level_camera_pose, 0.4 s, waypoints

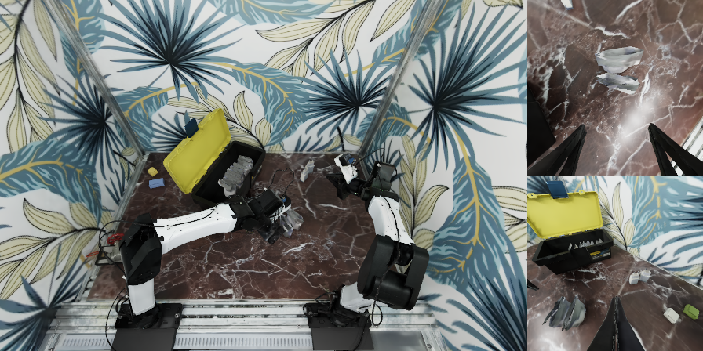R 240 659 520, -62 38 69, 74 0 67, 0. L 34 763 378, 37 88 29, 63 -1 -78, 82. Camera 894, 0 78 62, 100 0 0
R560665380438538569574500567000 L509691344537588529563499422082

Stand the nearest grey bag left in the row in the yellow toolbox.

R560665380438538569574501567000 L510693345536588530564500424083
